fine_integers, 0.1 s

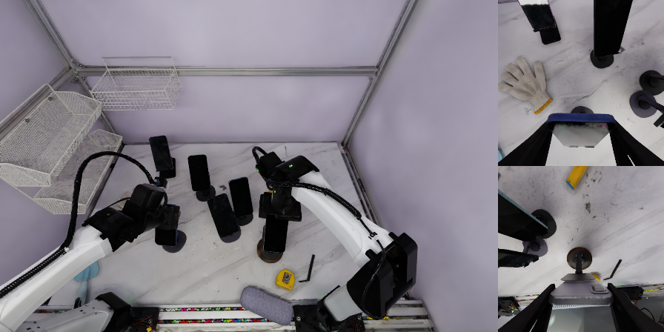R 251 -159 176, 9 0 -100, -11 -99 -1, 71. L 281 200 147, 58 -3 -81, -10 -99 -3, 71. Camera -57 -62 795, 64 -1 -77, -1 -100 1
25142,-15940,17579,-31275,1681,-1396,7124,28097,20036,14665,29855,-1726,9577,7149

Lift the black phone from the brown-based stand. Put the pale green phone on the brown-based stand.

25478,-15641,22012,-30648,1851,-1768,5777,28166,19973,18651,30017,-649,9592,5750
